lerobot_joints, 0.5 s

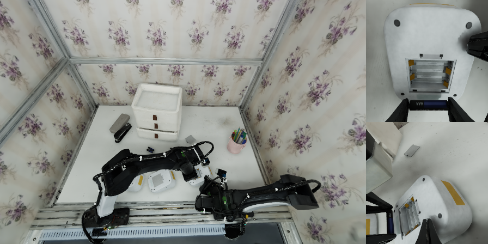R joints 86 53 10 -33 58 102, 149 -187 63, 87 10 -48, -14 -89 -44, 0. L joints -66 116 84 -40 4 10, 178 -109 54, 7 -29 -95, -97 -25 1, 44. Camera -145 -16 882, 64 -7 -77, -6 -100 3
{"right_j1.pos": 85.7, "right_j2.pos": 52.8, "right_j3.pos": 10.4, "right_j4.pos": -33.5, "right_j5.pos": 58.0, "right_j6.pos": 102.4, "right_grip.pos": 0, "left_j1.pos": -65.7, "left_j2.pos": 115.6, "left_j3.pos": 84.3, "left_j4.pos": -40.5, "left_j5.pos": 4.2, "left_j6.pos": 10.0, "left_grip.pos": 46}

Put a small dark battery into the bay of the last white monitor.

{"right_j1.pos": 85.7, "right_j2.pos": 53.2, "right_j3.pos": 10.4, "right_j4.pos": -34.5, "right_j5.pos": 57.7, "right_j6.pos": 102.5, "right_grip.pos": 0, "left_j1.pos": -66.1, "left_j2.pos": 115.2, "left_j3.pos": 85.5, "left_j4.pos": -40.3, "left_j5.pos": 4.2, "left_j6.pos": 10.1, "left_grip.pos": 35}
